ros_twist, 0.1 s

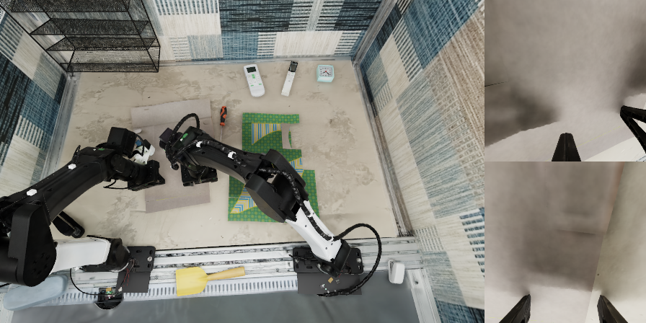R 237 79 16, -8 2 -100, 20 -98 -4, 58. L 230 206 33, 6 -42 -90, 16 -89 43, 0. Camera -11 -49 807, 37 0 -93, 1 -100 1

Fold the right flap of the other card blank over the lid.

right_twist: {linear: {x: 0.003, y: -0.028, z: -0.034}, angular: {x: -0.02, y: 0.06, z: -0.03}}
right_gripper: {position: 0.058}
left_twist: {linear: {x: 0.003, y: 0.006, z: 0.000}, angular: {x: 0.00, y: 0.00, z: 0.00}}
left_gripper: {position: 0.000}
